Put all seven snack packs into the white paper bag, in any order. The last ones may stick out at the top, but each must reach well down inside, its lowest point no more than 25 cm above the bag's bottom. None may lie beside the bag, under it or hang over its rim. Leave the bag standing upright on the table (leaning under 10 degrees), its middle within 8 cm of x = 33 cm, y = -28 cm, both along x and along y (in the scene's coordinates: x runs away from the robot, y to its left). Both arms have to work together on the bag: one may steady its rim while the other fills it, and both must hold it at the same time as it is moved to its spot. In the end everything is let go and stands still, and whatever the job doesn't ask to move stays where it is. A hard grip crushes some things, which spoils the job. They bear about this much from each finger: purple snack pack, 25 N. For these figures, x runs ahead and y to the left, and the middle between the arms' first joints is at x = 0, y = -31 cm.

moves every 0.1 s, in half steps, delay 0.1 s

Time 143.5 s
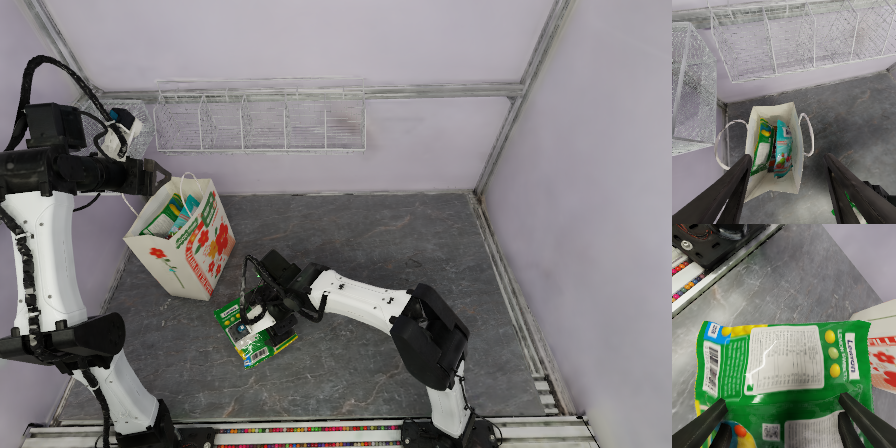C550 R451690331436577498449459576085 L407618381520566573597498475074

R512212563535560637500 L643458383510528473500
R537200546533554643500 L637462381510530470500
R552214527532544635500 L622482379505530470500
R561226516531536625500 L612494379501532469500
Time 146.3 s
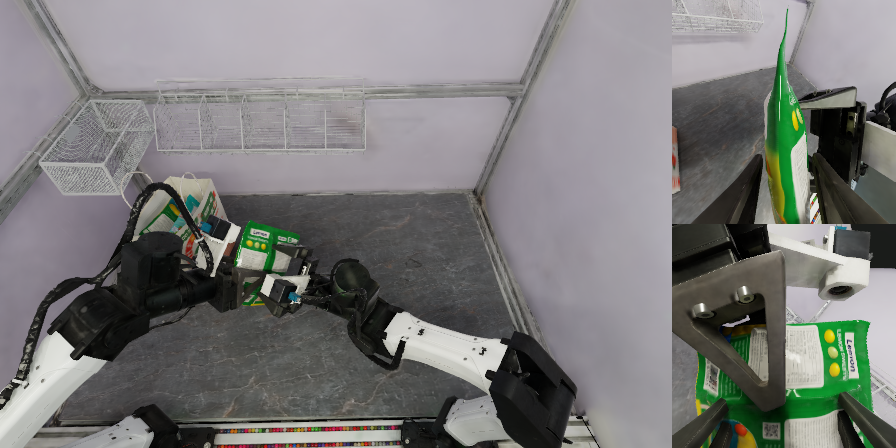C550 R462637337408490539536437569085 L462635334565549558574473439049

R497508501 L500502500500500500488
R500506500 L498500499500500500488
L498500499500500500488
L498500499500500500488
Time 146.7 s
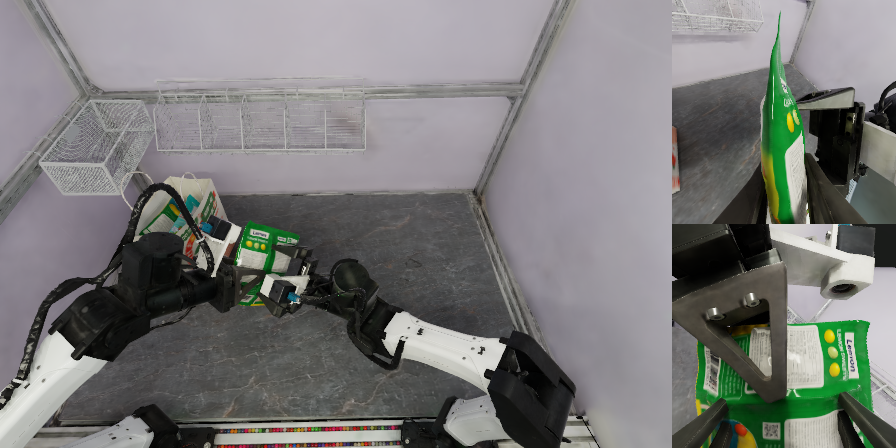C550 R462638337408491539536437569085 L462636335565549558575473439032

L501500498500502500488
L502498497500502500488
L502498497500504500488
L502498497500502500494
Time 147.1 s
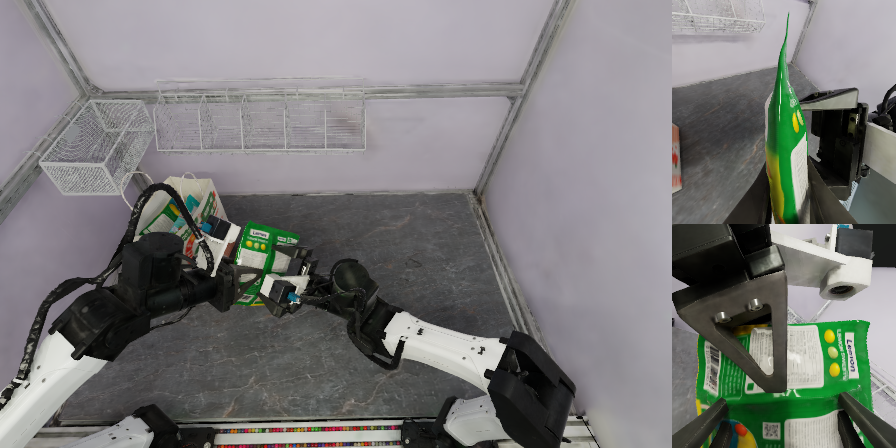C550 R462637337408491539536437569085 L462636335564549559575474440025

L502498497500502500494
L502498497500502500494
L502498497500502500504
L502498497
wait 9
R499502502498500499514 L501498498
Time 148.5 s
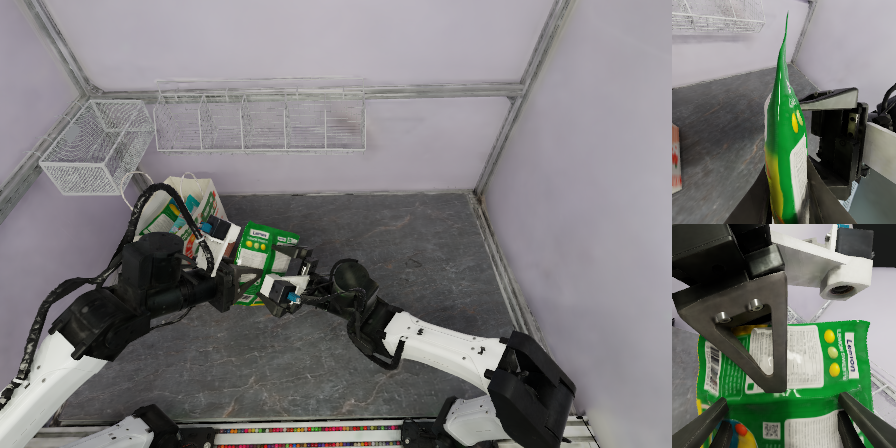C550 R462638337408491539536437569085 L462636335564549559575474440024

R497504501498500499512 L498500499
R499504502498500499509 L493498503
R501502503 L485494512
R520502494 L457488529504494498500
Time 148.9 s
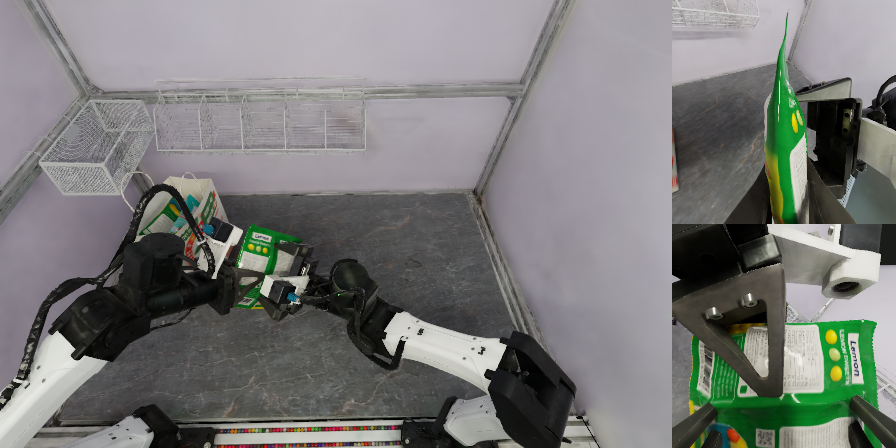C550 R462638337408492539535437570096 L462637333566550556573473437024

R540504486 L434482543506492499500
R550500489492502505494 L395466566511480502500
R545496496484502506494 L375452574513472506500
R491496532465506510488 L359436578520462510500
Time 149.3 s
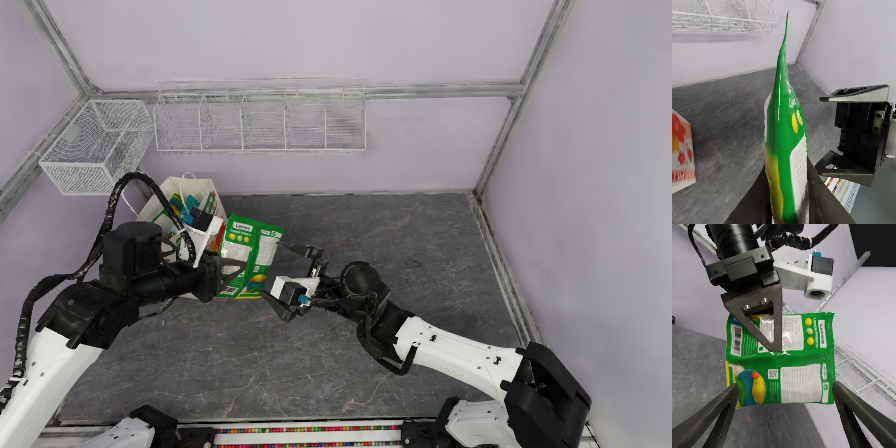C550 R468636336409490541538438569093 L451635340562550561578473443024

R444504564444508513488 L351432572523454512500
R395508596429512518488 L340434558522448517500
R373510615420518524488 L330436549523444520500
R372524605422520528488 L322436535519440522500
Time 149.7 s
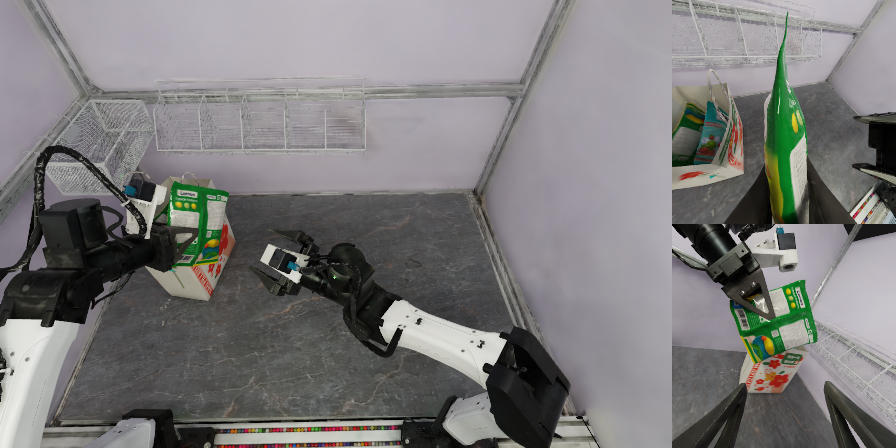C550 R459633347412494547545457578076 L427625352542545579591482462024

R380536596425522527488 L317438524518440524500
R413538572440520523490 L345448533507450522500
R437532552452516519494 L372460543500460519500
R470524528470510514500 L430486581483482511500
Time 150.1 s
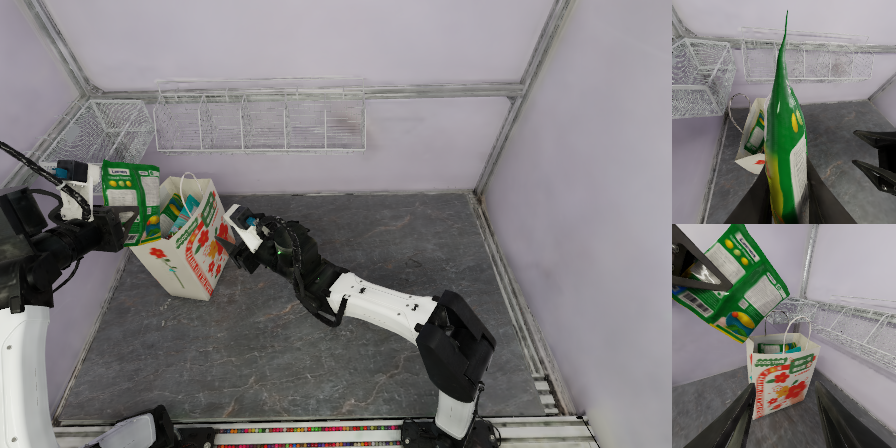C550 R441637361417501556555488583060 L402615357515542589599492486024

R484514513482506510500 L471510607469498504500
R490512505490504505500 L500524621462508497500
R489512502493502503500 L518534619458514494500
R487510501 L512534577464508496500
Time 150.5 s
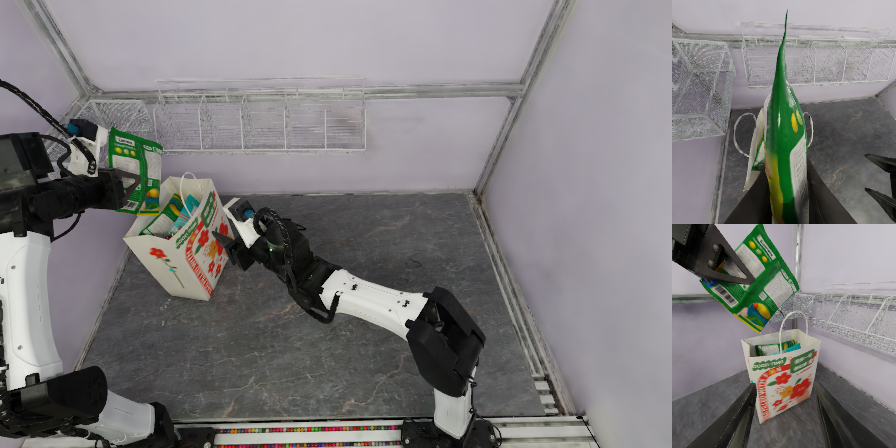C550 R440638364419503559559497581059 L400614377519553583598491483024

R487508501 L507528540473504497500
R488508500 L497522501481498500500
R493508500 L493510486488494500500
R497504501 L489508488493494500500
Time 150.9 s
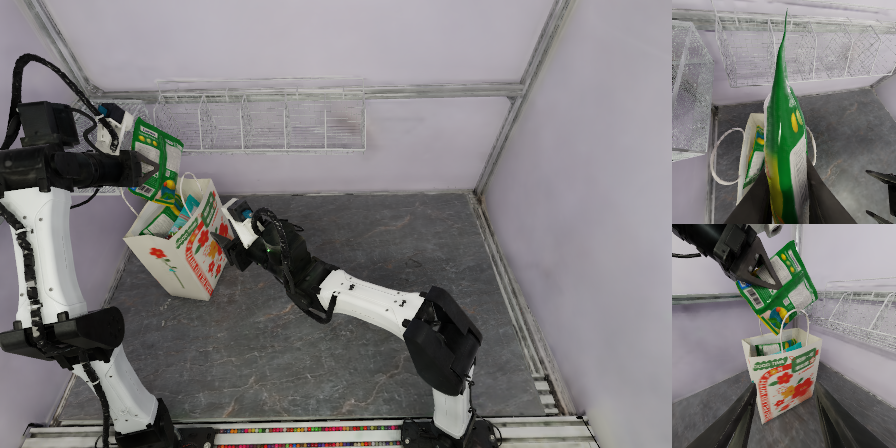C550 R439639364419503559559499581059 L403617386525562574597487479024

L486506496496494502500
R500496500 L484500499499494502500
R500496500 L484498502501494503500
R500496500 L484498502501494503500
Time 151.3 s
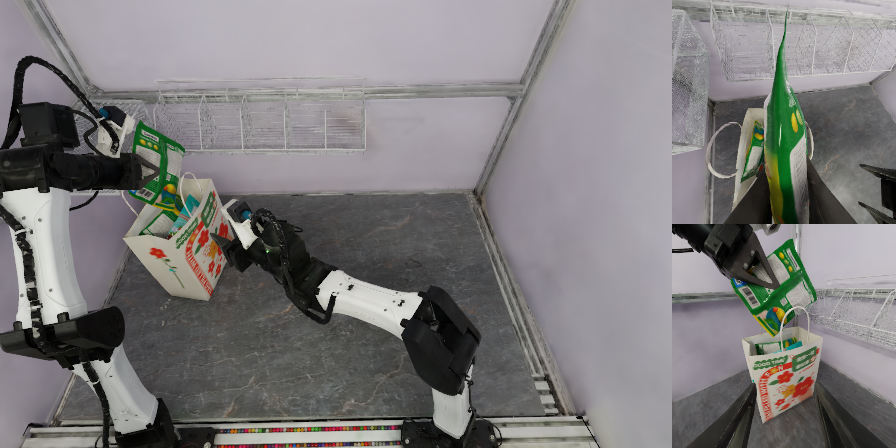C550 R438640364419504559559500581059 L403618384525564573597486479024

R500496500 L485504505499494502500
R500496500 L488506504
L491504503
L492504505
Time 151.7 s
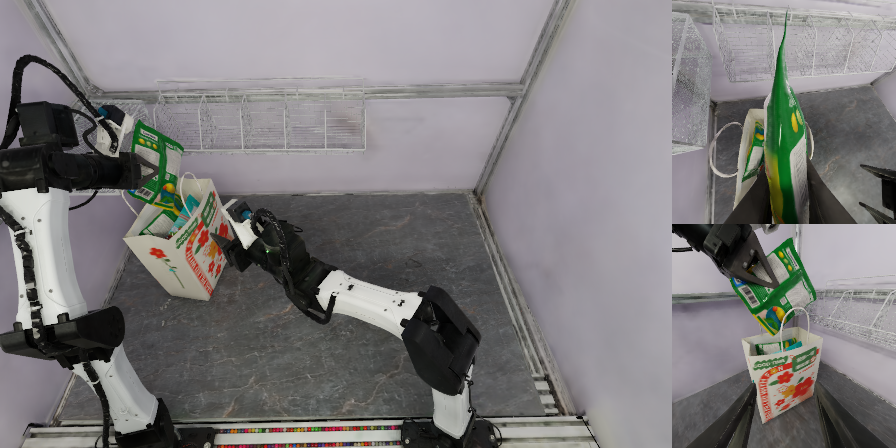C550 R438640364419503559559500581059 L403618384524564573597487479024

L493502503
L496500502
hold
L498496499
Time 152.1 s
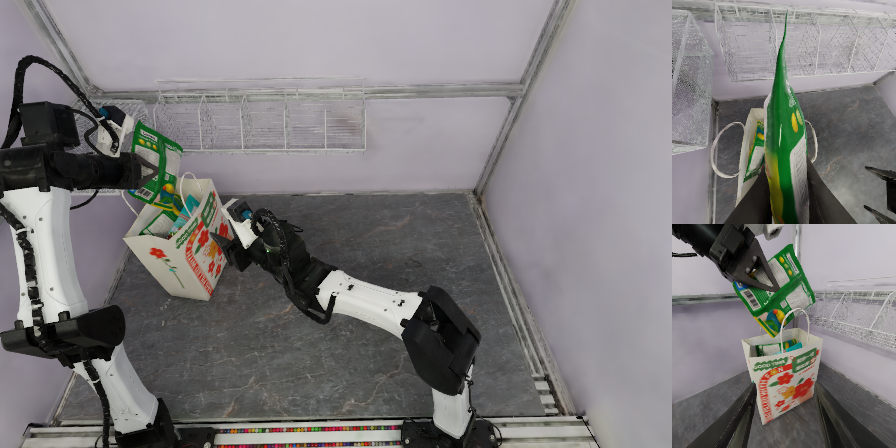C550 R438639364419503559559500581059 L402618385523564573597487480024

hold
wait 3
L503510499496500499500
L504520501492502497500
L506548502481502497500
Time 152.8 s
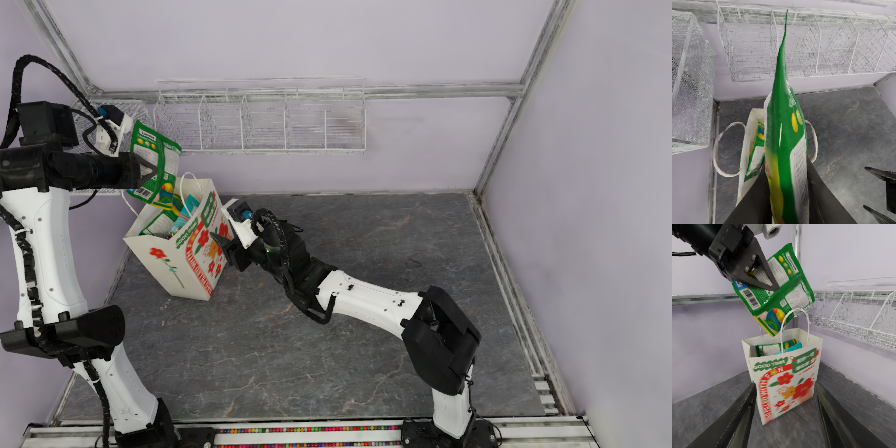C550 R438639364419503559559500581059 L402618385523564573597487481024

L510572507472504496500
L513598509461506494500
L515612507457506493500
L516612505457508496500
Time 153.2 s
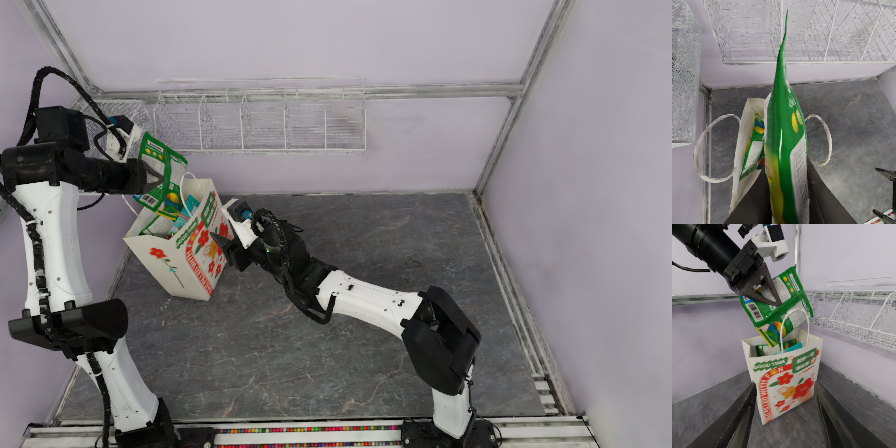C550 R438639364419503559559500581059 L401628387525573564597482483024

L519608500461510498500
L519602500464512500500
L517598499466512502500
L516580498472512503500
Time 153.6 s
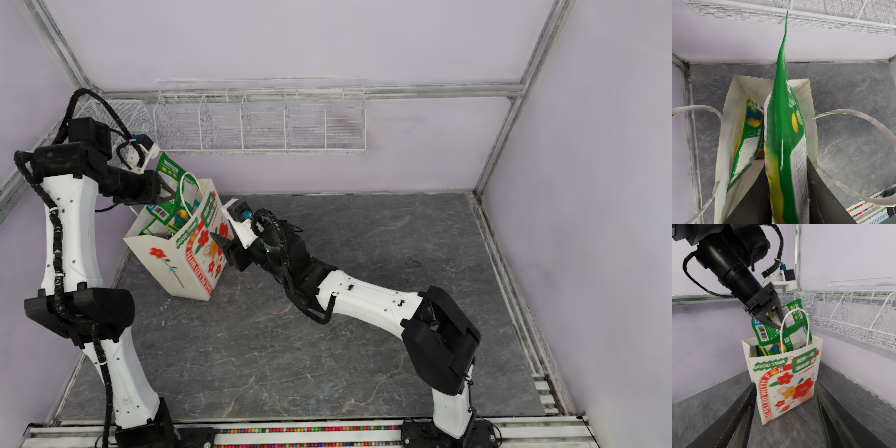C550 R438639364419503559559500581059 L402643389527582550596477485024

L513566494476510504500
L508550491481508504500
L505532489486506503500
L503524488488506504500
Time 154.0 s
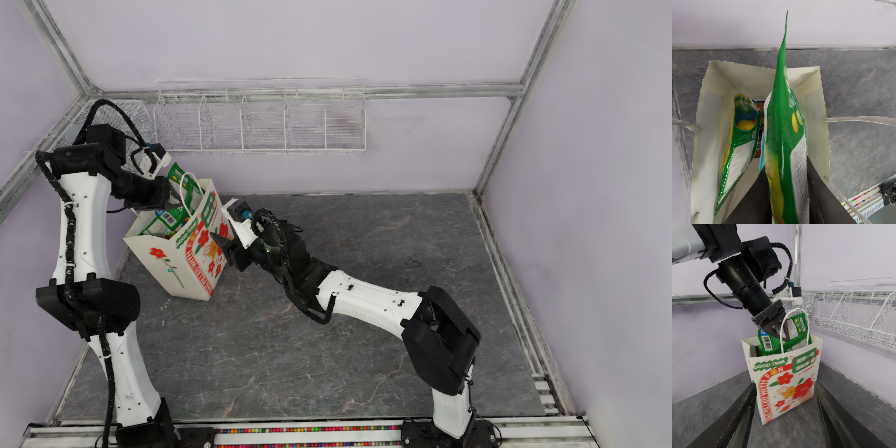C550 R438639364419503559559500581059 L404650390529585544596476484024

L503522488488504504500
L503522488491504503500
L503522485491504503500
L503520485491504503500
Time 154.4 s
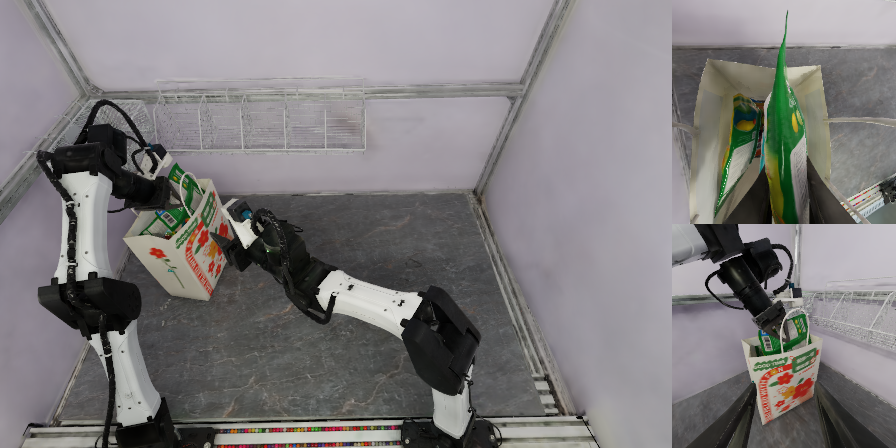C550 R438639364419503559559500581059 L404651390530586542595475483024

L500504488495502504500
L498494492
L499492494
L498494499
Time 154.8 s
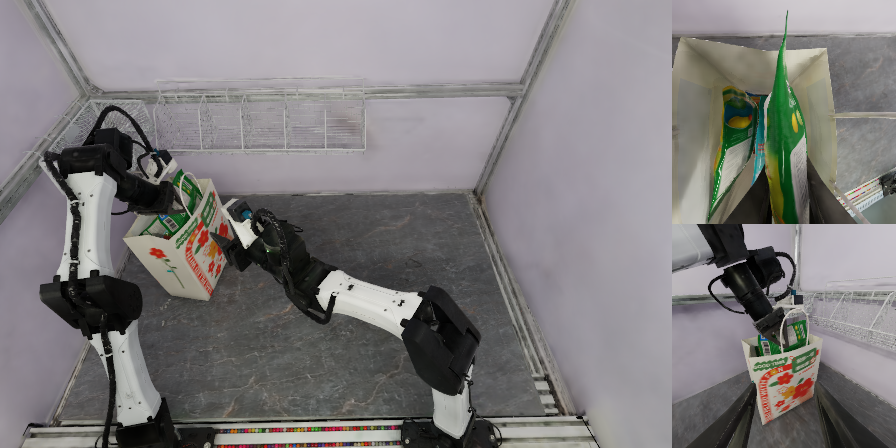C550 R438639364419503559559500581059 L405654389529588538595476482024

L500494500
L501494503
L501494503
L501494503
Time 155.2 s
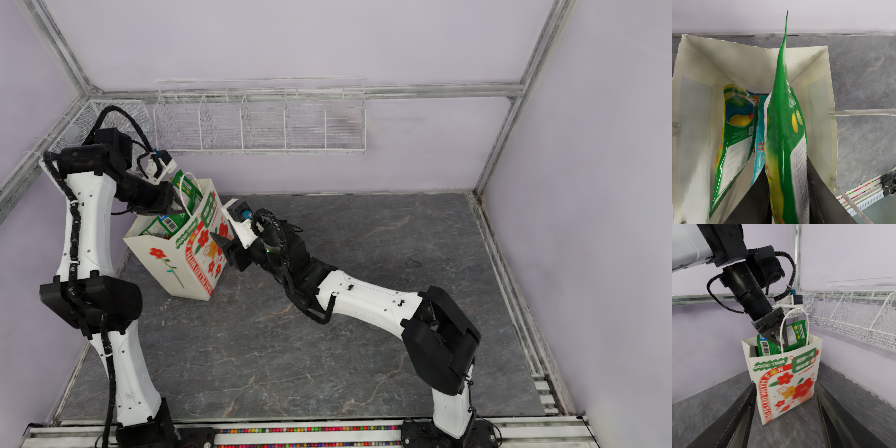C550 R438639364419503559559500581059 L404653388528588537596477483024

hold
L503504502
L503504502
L501504503
L501504503
L501504503
L503504502501500498525
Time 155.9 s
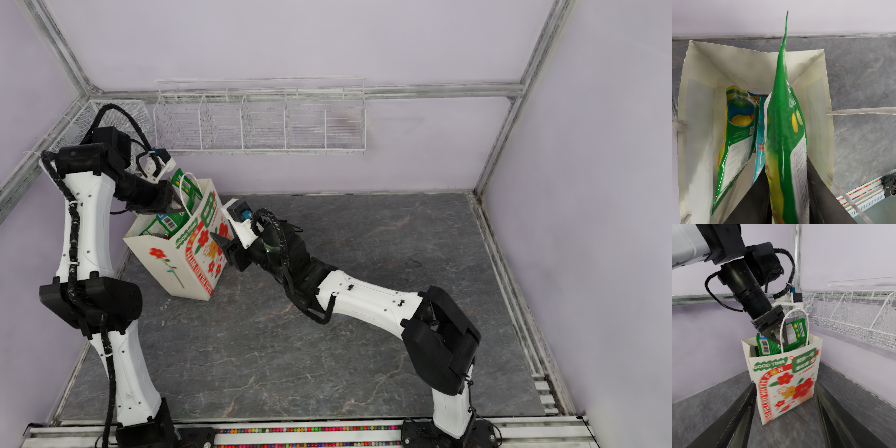C550 R438639364419503559559500581059 L404652388528588538596477482024

L503504502501500498525
L502500501501500498516
L502488497
L503486495
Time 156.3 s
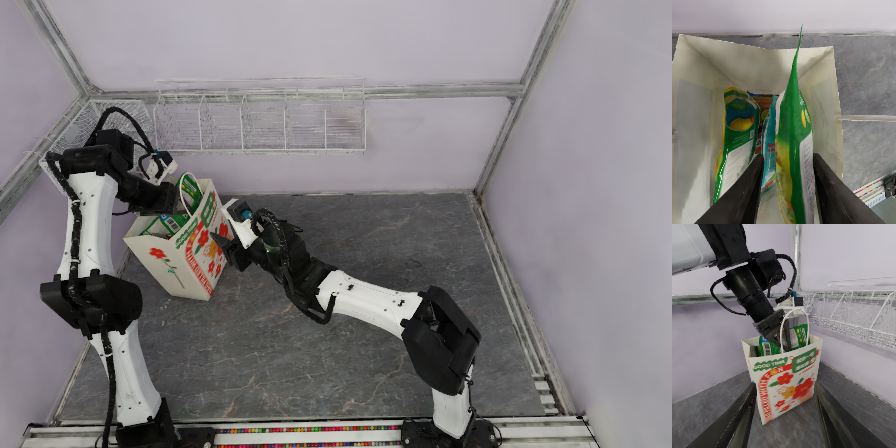C550 R438639364419503559559500581059 L404655389528588537596477483048

L503486495
R492500505 L502478494505500503500
R487500508 L497472493507500507500
R465498525 L485440490520498518500
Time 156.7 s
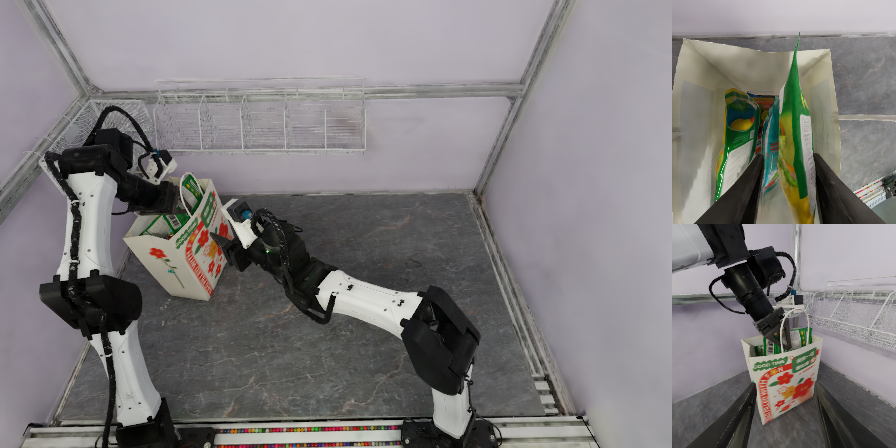C550 R438639364419503559559500581059 L404654389528588538596477482048

R449494538 L473414487529496529500
R436494547 L465372484546494532495
R438502548 L464340486559494531495
R454506537 L470350490558494521500
